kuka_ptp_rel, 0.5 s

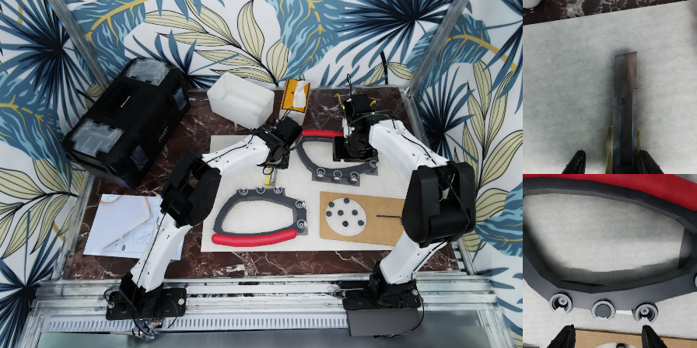R joints 8 99 75 -50 2 10, 376 -256 109, 27 0 -96, -4 -100 -1, 51. L joints -45 137 112 -42 -17 -31, 426 -45 30, 44 -4 -90, -17 -99 -3, 41. Camera -114 6 887, 49 -1 -87, -4 -100 -1

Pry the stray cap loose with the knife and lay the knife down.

R: PTP_REL {A1 15.04, A2 17.43, A3 20.60, A4 -7.19, A5 4.03, A6 17.13}
R: GRIP(43.9)
L: PTP_REL {A1 10.74, A2 -24.78, A3 -34.74, A4 17.76, A5 12.25, A6 24.84}
L: GRIP(19.9)
